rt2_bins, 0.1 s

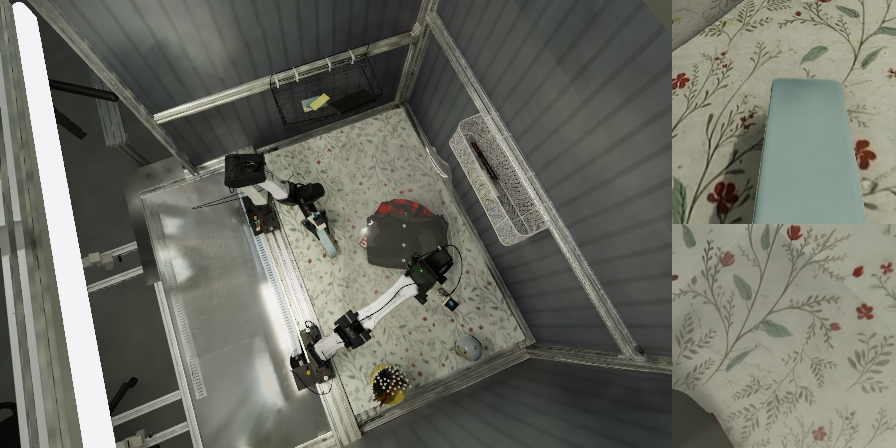R 439 -255 206, 30 -33 -89, -90 -39 -16, 67. L 186 105 39, 16 -89 -42, -99 -17 -1, 42. Camera 103 -252 1375, 11 27 -96, 93 -37 0

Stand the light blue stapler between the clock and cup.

0 128 128 128 128 128 128 76 128 128 128 128 128 128 255
